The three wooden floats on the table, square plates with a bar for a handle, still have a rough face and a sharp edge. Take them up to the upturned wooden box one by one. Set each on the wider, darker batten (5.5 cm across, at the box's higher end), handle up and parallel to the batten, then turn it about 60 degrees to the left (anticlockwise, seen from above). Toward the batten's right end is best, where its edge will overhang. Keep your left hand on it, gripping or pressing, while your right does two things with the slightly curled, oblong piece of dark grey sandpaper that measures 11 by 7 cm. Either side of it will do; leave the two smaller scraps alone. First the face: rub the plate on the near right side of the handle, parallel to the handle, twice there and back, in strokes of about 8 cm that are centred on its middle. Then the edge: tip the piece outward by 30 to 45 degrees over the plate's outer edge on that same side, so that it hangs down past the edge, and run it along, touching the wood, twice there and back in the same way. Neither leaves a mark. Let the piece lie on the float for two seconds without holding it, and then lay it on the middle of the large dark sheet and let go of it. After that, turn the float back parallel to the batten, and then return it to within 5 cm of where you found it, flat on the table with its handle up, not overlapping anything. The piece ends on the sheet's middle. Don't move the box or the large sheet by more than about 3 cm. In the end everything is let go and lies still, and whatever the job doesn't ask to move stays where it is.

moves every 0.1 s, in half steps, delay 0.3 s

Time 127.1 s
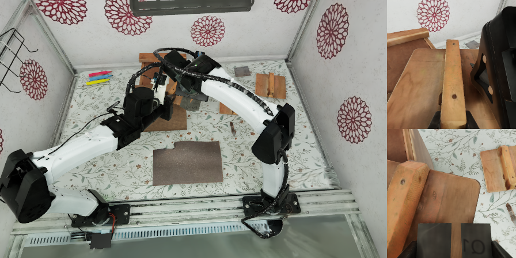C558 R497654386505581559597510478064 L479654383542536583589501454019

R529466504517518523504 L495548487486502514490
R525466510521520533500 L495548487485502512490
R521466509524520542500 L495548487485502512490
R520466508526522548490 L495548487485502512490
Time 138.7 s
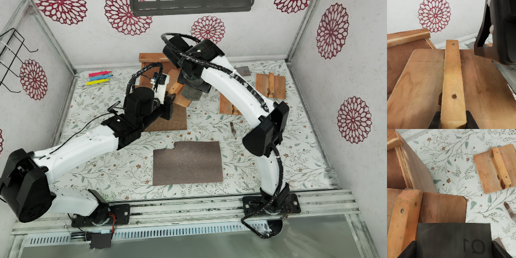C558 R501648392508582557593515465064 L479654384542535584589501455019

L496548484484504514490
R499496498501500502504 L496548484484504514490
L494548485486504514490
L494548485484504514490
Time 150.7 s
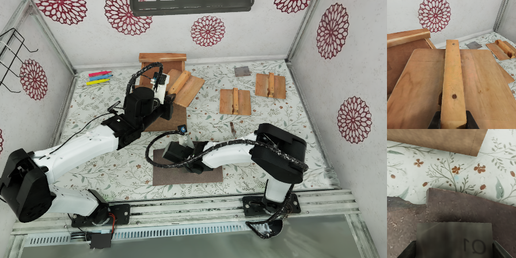C558 R487706352482577561597502525064 L479654384542535584589501455019

R501510504504498494504 L496546484486504514490
R501510504504498494500 L496548484486504514490
R501508504504498494500 L496548484484504514490
R501508502504498494490 L494548485484504514490
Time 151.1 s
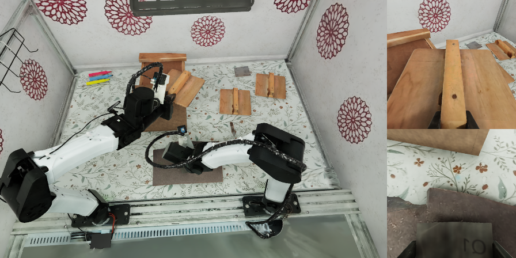C558 R487707352482577561597503525064 L479654384542535584589501455019

R503504501 L494546485486504514490
R501502502501500497504 L496546484486504514490
L496548484484504514490
L496548484484504514490
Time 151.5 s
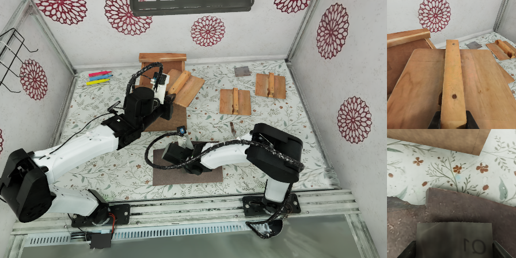C558 R487708352483576562597500526064 L479654384542535584589501455019

R500498500500500500490 L496548484486504514490
L496546484486504514490
R500498500500500500504 L494548485484504514490
R500498500500500500524 L494548485484504514490
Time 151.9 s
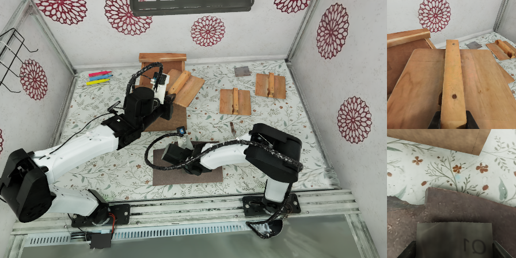C558 R487708352483576563597499526064 L479654384542535584589501455019

R500498500500500500523 L496548484486504514490
R500498500500500500515 L496548484484504514490
L496548484484504514490
L494548485486504514490
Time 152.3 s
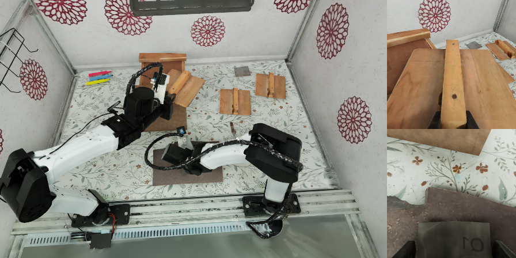C558 R487708352483576563596499526085 L479654384542535584589501455019

L496548484486504514490
R514474503503504501500 L496548484484504514490
R527450505504506500500 L496546484484504514490
R550436514507510502500 L494548485486504514490
R566434518510512503500 L496548484486504514490
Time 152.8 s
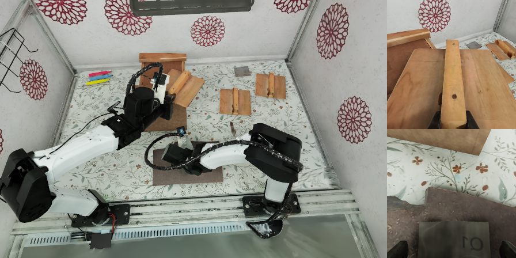C558 R487708352484576563597499526086 L479654384542535584589501455019

R587454528509514501500 L496548484484504514490
R598474530507514495500 L496546484486504514490
R582488527504510494500 L497518491494506507490
R561490522505506496500 L497490497503510501490
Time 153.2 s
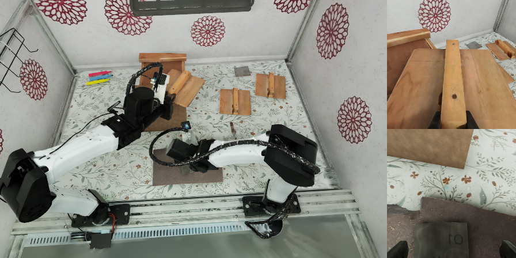C558 R494698355484573567598502522086 L479654384542535584589501455019

R547492519 L498462501511512494490
R543492518504504499500 L500432506519514489490
R552488530507506502493 L495434508519526489490
R561486537508506505493 L487436511520536491490
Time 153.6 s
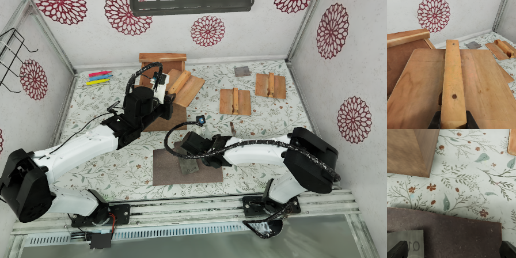C558 R506697359490572569599498516086 L479654384544535583588500453019

R570488545508506505493 L483438513521546492490
R565488549509506507500 L489438510523550494490
R553490551509502507494 L498440507524556495490
R548494550507500508495 L503440508524558495490
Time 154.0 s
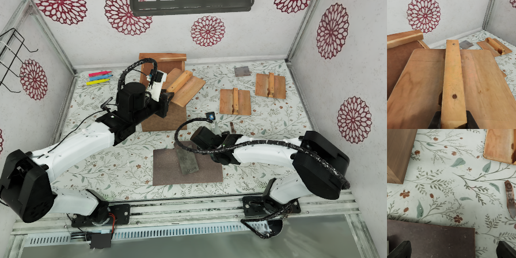C558 R518696364497570572599495510079 L476654387555535576581498442020

R545494554508498510494 L506442511522560496490
R544492556510498511500 L504444511523560498490
R539490560510496511494 L504446511523560498490
R538490563512496510500 L503448509523558500490
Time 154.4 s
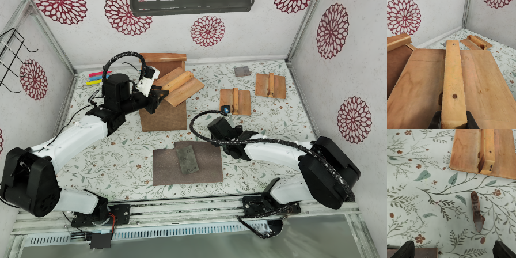C558 R531696372503568574600494502072 L474654389572534560565497424020

R535490566512494510494 L503452509523558500490
R535498566512494508500 L501454508523558500490
R536500568512494508495 L502456506525560497490
R535496570514494510500 L501460502523560498490
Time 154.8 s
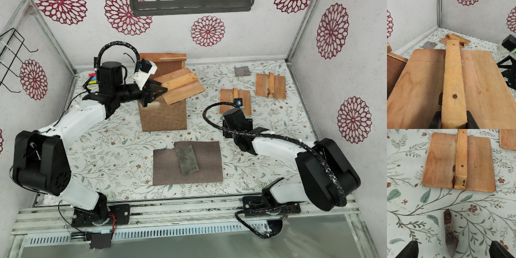C558 R542696381506565576600495496065 L474654393586534539543495410020

R534490575514494510494 L501470497519552499490
R532484580519494510495 L499480492515542501490
R530476587521494509500 L496480484515528499490
R528468594523494511500 L495480481515518499490
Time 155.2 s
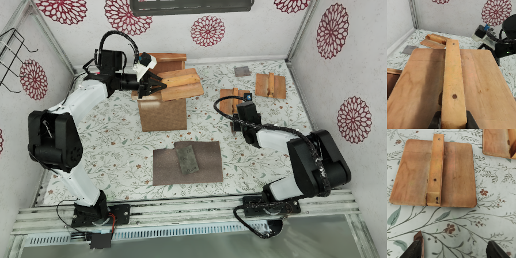C558 R553700389510565575600494492059 L474654397593533516518497402019

R530464598525496510500 L496480484513510500490
R532464597524496508500 L497480491513506500490
R535468596522496509500 L498482490502506499490
R538468592522496507500 L497484486492506496490
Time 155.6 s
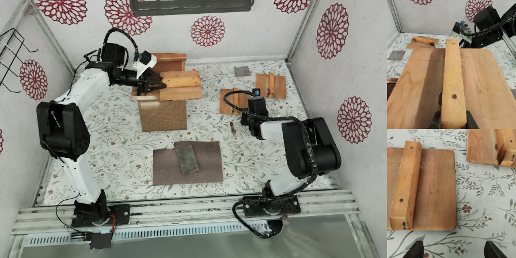C558 R562702399512564576599495488056 L474654396594533507508498400019

R540470592522496507500 L498484490492504496490
R540470592522496507500 L500484494
R542472591522496507500 L500482496
R545470588521498505500 L500482496
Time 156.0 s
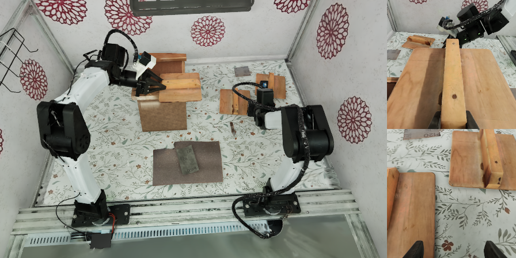C558 R571703411515561578599496484056 L474654394594533504506495400019

R527470567519496506500 L499482496
R523470562518494504500 L499482498
R521470558518494504500 L499484498
R525472561518494504500 L500484500
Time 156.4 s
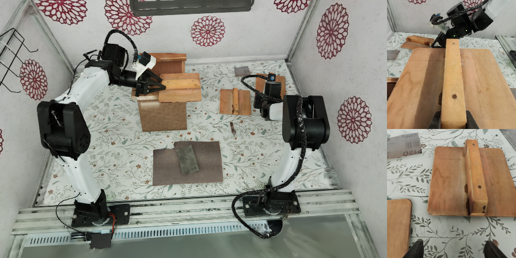C558 R580703421517559579598498480056 L474654394594533503505495400019

R518472549517494505500 L501486502
R514472544517494505500 L501486504506500498490
R511472541517494505500 L501486504508500497490
R511472543516494503500 L501486504506500498490
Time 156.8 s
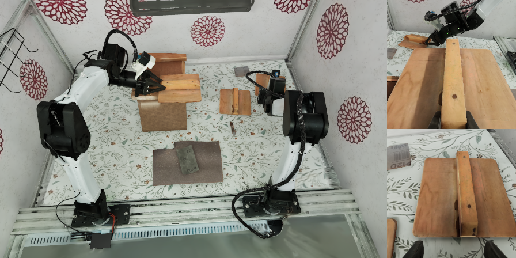C558 R585703426518557580598498479056 L474654393594533502505492400019

R513472540514494503500 L501486504506500498490
R509472537514494503500 L501488504508502497490
R509472535514494503500 L501488504508502497490
R508478533512494504500 L501492502506502498490
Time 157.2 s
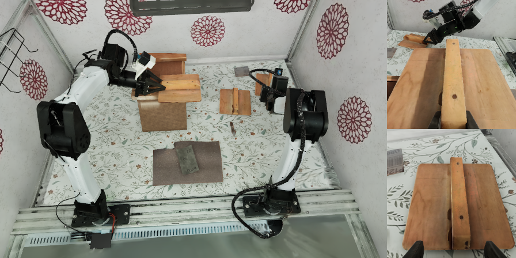C558 R587703429518556581598498479056 L474654393594533502505492400019

R510480533512494504500 L501494502
R504480528512494504500 L500498500
R500480523512494504500
R495478521512494504500
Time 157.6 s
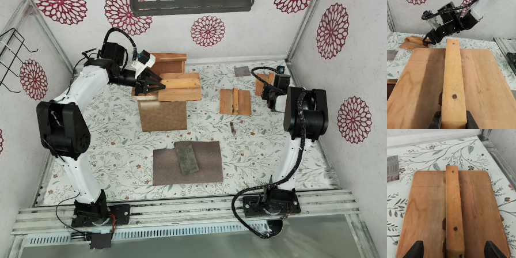C558 R590702431519555581598499478056 L474652393595532503505493400019

R495478521512494504500
R495478521512494504500
R495478521512494504500
R497478520511494502500
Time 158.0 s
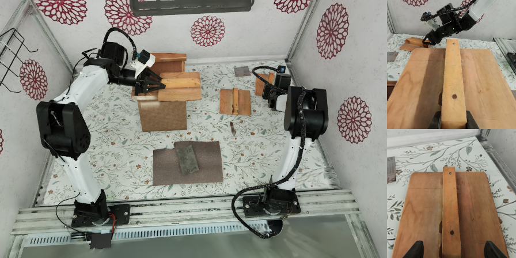C558 R590702432519555581598499478056 L474652393595532503505495400019

R499480515509496501500
R499488509506498500500
R500494504
hold
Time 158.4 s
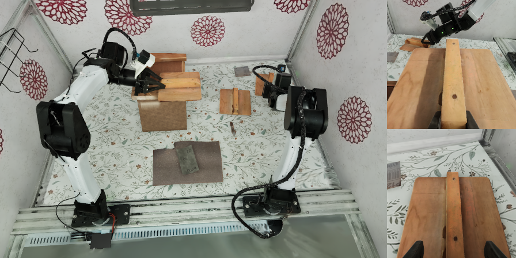C558 R590700434516552584598501480056 L474652393595532503504495400019

hold
hold
hold
L486480503500482500490
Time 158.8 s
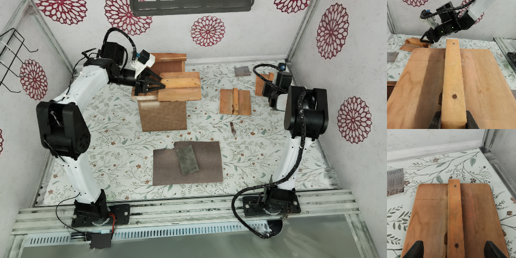C558 R590699434516551585598501481056 L474652393595532503504495400019

L471460509500466500490
L448446511501452502490
L433426520508444505490
L423430528513440506490
L416452533508438505490
L413474536505438507490
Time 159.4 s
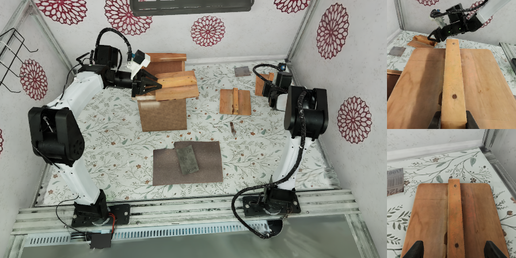C558 R590699434516551585598501481056 L468648394594531516520492402019

L411480541503438508490
L408482540505438507490
L406480539507438508490
L404482535509438507490
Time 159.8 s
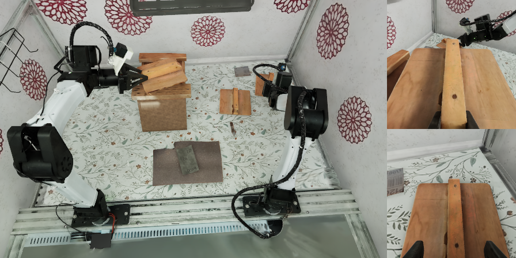C558 R590699434516551585598501481056 L455643397586532540544492411019

L402482536512438508490
L401488537512438508490
L399490539512438508490
L399494539514440508490
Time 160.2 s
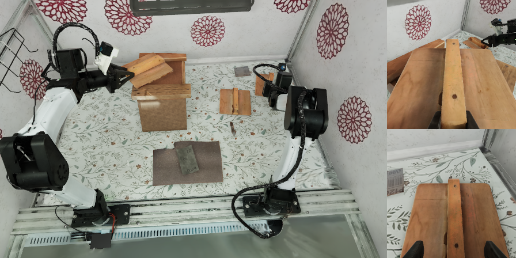C558 R590699434516551585598501481056 L441644401573534559565492424019

L399498539514440508490
L399500539516440509490
L399500539516440509490
L403502538519442510490
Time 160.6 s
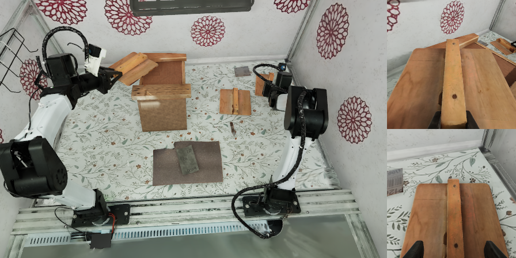C558 R590699434516551585598501481056 L428648405557537573581492441019

L403506538519442510490
L408514538519442510490
L411522541518442508490
L415532542518442508490
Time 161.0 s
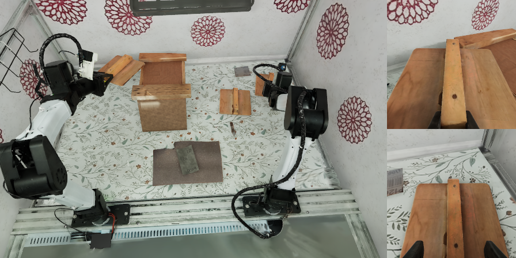C558 R590699434516551585598501481056 L416655409539538583591494460019

L419540541518442508490
L426540536518444508490
L432534536521444509490
L440530535523446511490
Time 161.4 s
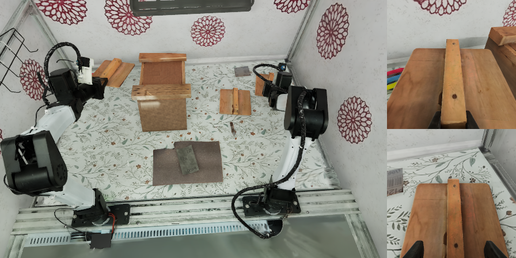C558 R590699434516551585598501481056 L407666412521540589598495479019

L450530531523448511490
L455530527525448510490
L456528525525448510490
L460526523527448509490
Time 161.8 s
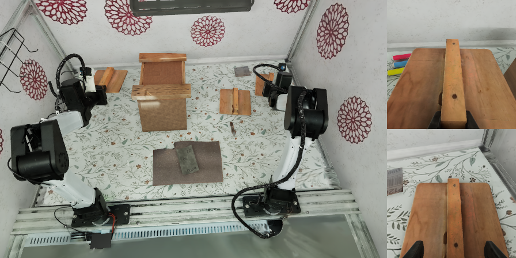C558 R590700434516551585598501480056 L401680415504542591600498497019

L461526521527448509490
L463524516526448507490
L466524512526450507490
L467518508526452507490
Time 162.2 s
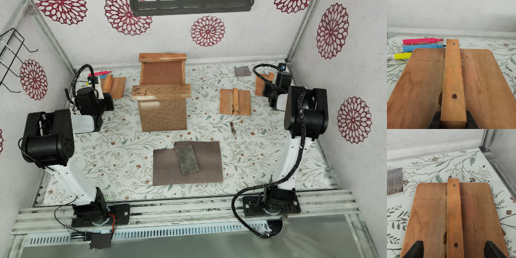C558 R590700434516551585598501480056 L399695418489542590599501512019

L468510505526454507490
L470498505526458507490
L469478503525464506490
L468482501522468507490
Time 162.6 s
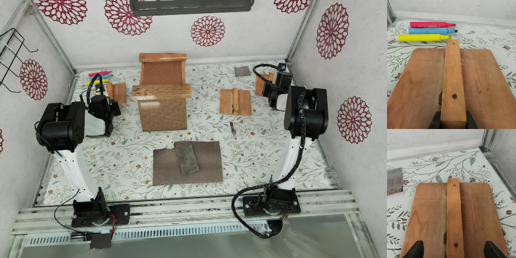C558 R590700434516551585598501480056 L398707419476542588597503525019

L468488499517468506490
L472492500515470507490
L474494499513472506490
L475496494511472507490
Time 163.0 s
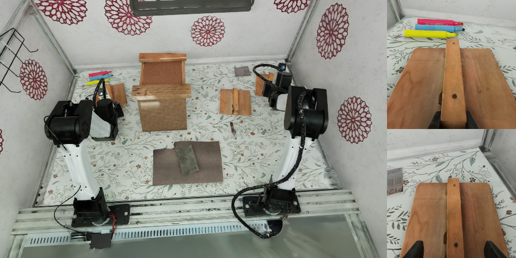C558 R590700434516551585598501480056 L397709420470537588595502532019

L474500493508472505490
L476504492507472506490
L475506490507474506490
L474504488504476505490
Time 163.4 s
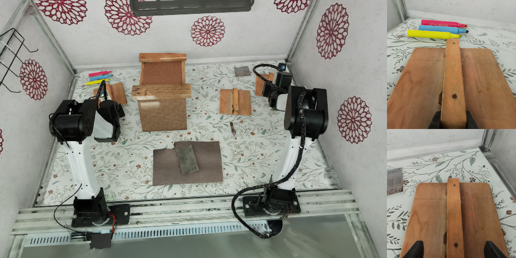C558 R590700434516551585598501480056 L397711420466534588594501535019

L474502486504478505490
L474502486501478504490
L475502486501478504490
L475502486501478504490
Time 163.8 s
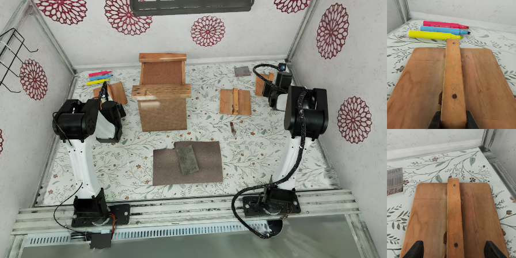C558 R590700434516551585598501480056 L397711421465532588593501537019

L475502486501478504490
L476500487501480504490
L476500487501482504490
L479500489500484504490
L484500491499488503490
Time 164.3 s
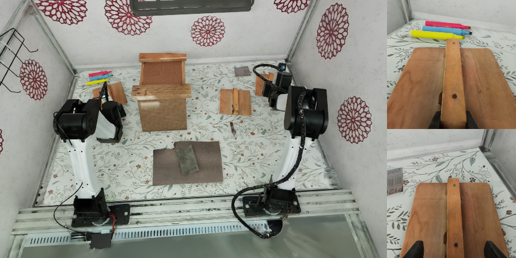C558 R590700434516551585598501480056 L397711421462531587592501540019

L489500493499492503490
L497500497
hold
hold
